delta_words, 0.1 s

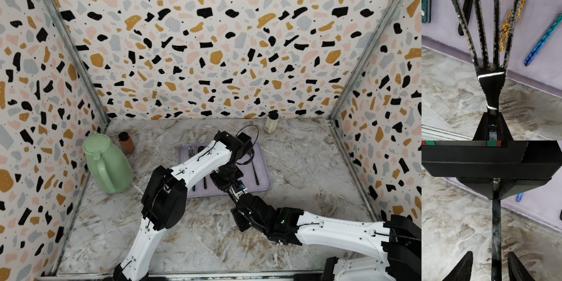R 97 779 339, -36 73 59, 86 1 51, 39. L 58 784 417, 3 100 -7, 86 1 51, 11. Camera 875, 0 77 64, 100 0 0

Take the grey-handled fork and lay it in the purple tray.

R right 5 down 12 near 3 tipnear 1 ccw 1 tipright 2 close 39 L right 1 near 1 tipaway 0 close 11
